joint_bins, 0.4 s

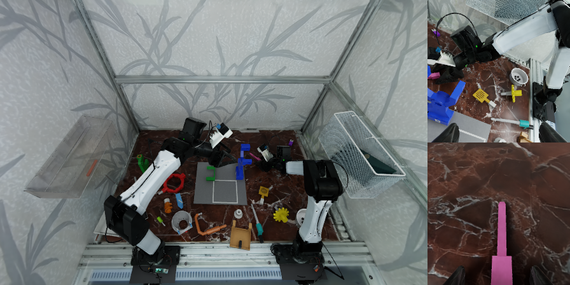R joints 0 118 62 10 -29 -28, 476 -221 15, 59 48 -65, 63 -78 -1, 59. L joints -29 91 93 -41 51 9, 291 -9 332, 4 -91 -41, -91 -21 37, 70. Camera -111 61 894, 64 -1 -77, -1 -100 0

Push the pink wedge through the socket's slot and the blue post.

128 128 129 127 129 127 0 128 128 128 128 128 128 193
